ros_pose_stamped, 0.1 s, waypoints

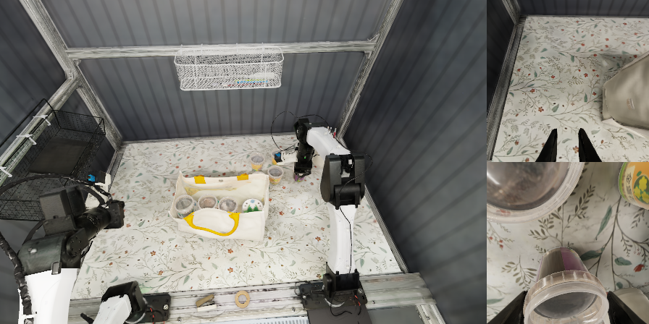R 466 -303 68, 9 -6 -99, 97 -20 10, 69. L 225 322 262, 75 0 -66, 0 -100 0, 21. Camera -115 -22 825, 64 -4 -76, -7 -100 -1
right_pose: {position: {x: 0.4664, y: -0.3032, z: 0.0681}, orientation: {x: 0.775, y: 0.629, z: 0.016, w: 0.054}}
right_gripper: {position: 0.0692}
left_pose: {position: {x: 0.2253, y: 0.3219, z: 0.2617}, orientation: {x: 0.911, y: 0.001, z: 0.413, w: 0.000}}
left_gripper: {position: 0.0211}

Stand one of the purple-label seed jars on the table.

right_pose: {position: {x: 0.4801, y: -0.3082, z: 0.0721}, orientation: {x: 0.774, y: 0.627, z: 0.039, w: 0.083}}
right_gripper: {position: 0.0630}
left_pose: {position: {x: 0.2251, y: 0.3223, z: 0.2612}, orientation: {x: 0.911, y: 0.002, z: 0.412, w: 0.000}}
left_gripper: {position: 0.0207}
